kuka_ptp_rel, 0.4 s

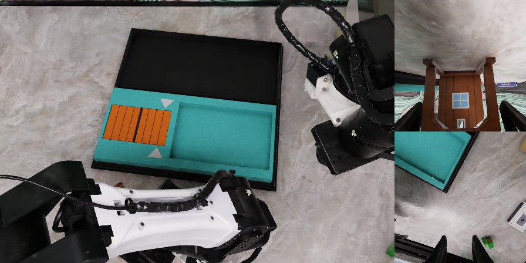R joints 22 78 72 -70 0 0, 253 -199 191, 23 9 -97, 39 -92 1, 30. L joints -67 123 82 -83 -33 40, 186 92 61, 33 64 -69, -88 47 1, 92. Camera -24 -11 731, 50 1 -87, 1 -100 -1

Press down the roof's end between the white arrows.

R: GRIP(30.3)
L: PTP_REL {A1 0.00, A2 -1.61, A3 1.31, A4 -2.61, A5 -0.06, A6 -0.06}
L: GRIP(92.4)
